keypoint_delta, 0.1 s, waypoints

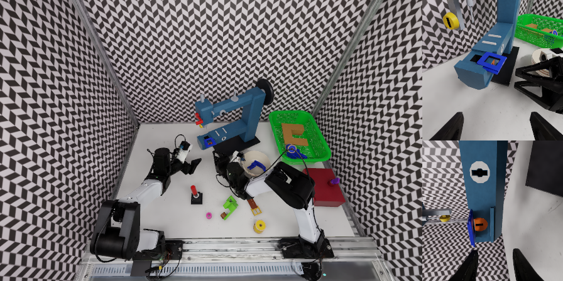R 9 763 516, -48 12 87, 9 99 -9, 44. L -97 715 484, 63 35 70, 74 1 -67, 74. Camera 884, -1 78 63, 100 2 0

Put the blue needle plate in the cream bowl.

R499482505510465500497475511 L500499501496501501504501495
